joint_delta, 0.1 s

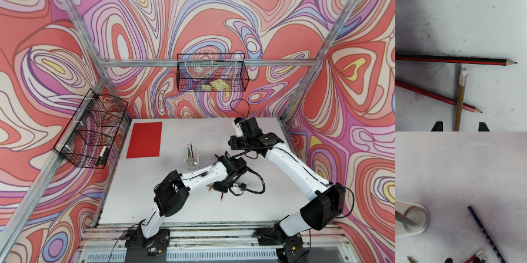R joints 27 92 86 -46 -4 20, 378 -101 230, 53 34 -78, 21 -94 -27, 15. L joints -61 121 101 -69 -6 45, 218 -40 73, 9 5 -99, -96 26 -7, 26. Camera -84 69 904, 62 0 -78, -1 -100 -1

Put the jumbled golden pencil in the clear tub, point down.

R487511532441501516499 L497558559438488526499
